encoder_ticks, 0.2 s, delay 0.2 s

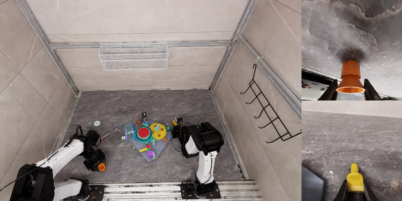R joints 12 115 21 72 0 1, 391 -223 19, 91 18 -38, 20 -98 0, 24. L joints -10 73 35 -63 16 -55, 122 233 41, -24 -24 -94, 72 -70 0, 39. Camera -104 -50 896, 64 0 -77, -2 -100 -1
2181,3355,2283,2868,2054,2056,24,1934,2884,2448,1326,2226,1425,39

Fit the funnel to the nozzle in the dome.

2178,3308,2281,2801,2049,2053,14,1912,2805,2491,1310,2208,1552,28
